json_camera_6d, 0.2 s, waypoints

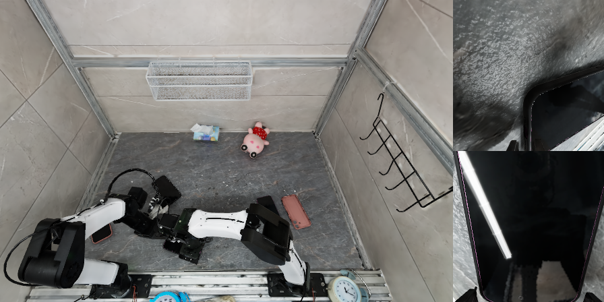R -111 367 810, 1 64 77, 31 -73 61, 72. L -253 333 840, 51 66 55, 80 -15 -58, 12. Camera 888, 0 -64 -77
{"right": {"position": [-0.111, 0.367, 0.810], "rotation": [-0.951, -0.232, 0.205, 0.310, -0.731, 0.608], "gripper": 0.072}, "left": {"position": [-0.253, 0.333, 0.840], "rotation": [0.302, -0.737, 0.605, 0.802, -0.146, -0.579], "gripper": 0.012}}

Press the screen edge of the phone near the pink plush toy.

{"right": {"position": [-0.113, 0.367, 0.810], "rotation": [-0.951, -0.231, 0.207, 0.310, -0.731, 0.608], "gripper": 0.071}, "left": {"position": [-0.253, 0.341, 0.841], "rotation": [0.290, -0.727, 0.622, 0.806, -0.166, -0.569], "gripper": 0.011}}
